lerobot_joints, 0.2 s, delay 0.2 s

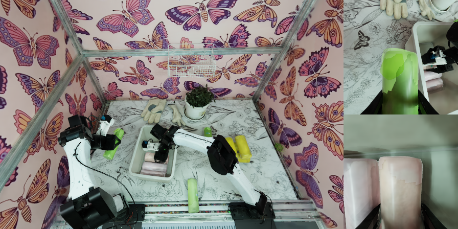R joints 54 139 116 -54 -18 -23, 264 151 28, -13 38 -92, 97 -15 -20, 53. L joints 27 74 74 -74 31 35, 263 341 221, 45 -36 -82, -29 -92 26, 41. Camera -118 72 883, 63 0 -77, -1 -100 -1
{"right_j1.pos": 54.3, "right_j2.pos": 139.2, "right_j3.pos": 116.4, "right_j4.pos": -53.5, "right_j5.pos": -18.4, "right_j6.pos": -22.8, "right_grip.pos": 58, "left_j1.pos": 26.7, "left_j2.pos": 73.5, "left_j3.pos": 73.6, "left_j4.pos": -73.5, "left_j5.pos": 31.1, "left_j6.pos": 34.9, "left_grip.pos": 46}

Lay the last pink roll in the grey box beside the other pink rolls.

{"right_j1.pos": 54.6, "right_j2.pos": 137.7, "right_j3.pos": 131.8, "right_j4.pos": -68.8, "right_j5.pos": -18.8, "right_j6.pos": -22.0, "right_grip.pos": 58, "left_j1.pos": 26.7, "left_j2.pos": 73.5, "left_j3.pos": 73.6, "left_j4.pos": -73.5, "left_j5.pos": 31.1, "left_j6.pos": 34.9, "left_grip.pos": 22}
